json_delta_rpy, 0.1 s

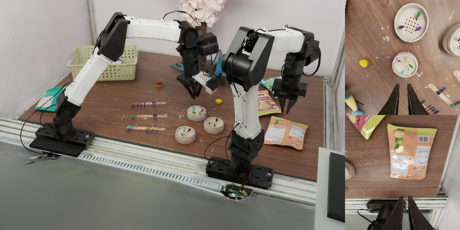R 199 -409 140, 5 1 -100, -5 -100 -1, 11. L 273 -88 96, 4 -14 -99, -87 48 -10, 15. Camera -916 -390 828, 79 26 -56, 31 -95 0

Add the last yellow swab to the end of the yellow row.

{"right": {"position": {"x": 0.2, "y": 0.4, "z": 0.0}, "rotation": {"roll": 0.0, "pitch": 0.0, "yaw": 0.1}}, "left": {"position": {"x": -0.9, "y": -3.9, "z": -7.7}, "rotation": {"roll": 0.5, "pitch": 0.5, "yaw": -2.2}, "grip": 0.17}}
